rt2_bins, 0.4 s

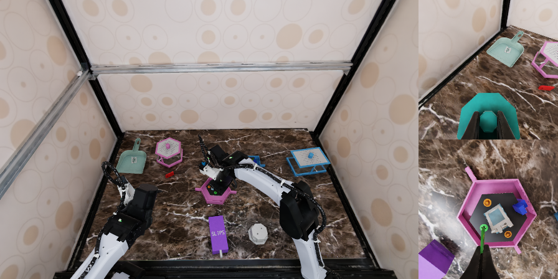R 350 16 94, 14 21 -97, 81 -58 -1, 2. L 256 342 192, 68 53 -50, 61 -79 -1, 18. Camera -109 38 907, 67 2 -74, 2 -100 -1

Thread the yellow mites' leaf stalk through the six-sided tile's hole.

0 129 128 121 128 128 128 255 128 128 128 128 128 128 255
